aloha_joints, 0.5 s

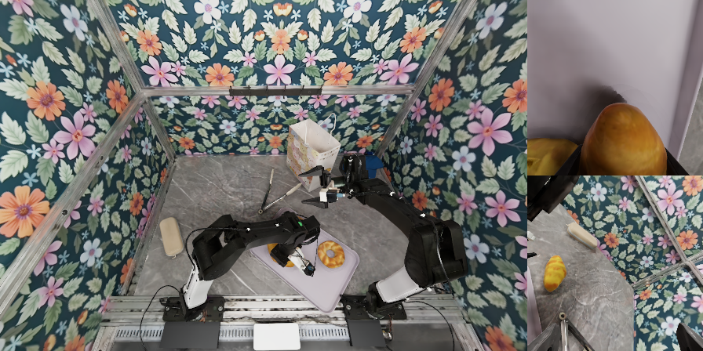R joints 12 91 65 -13 -77 -91, 322 -75 275, -1 99 -16, 60 13 79, 92. L joints -62 115 81 -60 0 71, 165 -10 48, -2 5 -100, -71 70 5, 57. Camera -115 62 881, 63 0 -77, -1 -100 -1
[-1.082, 2.001, 1.422, -1.045, 0.000, 1.245, 0.60, 0.204, 1.581, 1.141, -0.221, -1.336, -1.582, 0.98]

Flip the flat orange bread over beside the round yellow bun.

[-1.093, 2.029, 1.385, -1.043, -0.027, 1.237, 0.57, 0.204, 1.581, 1.141, -0.221, -1.336, -1.582, 0.98]
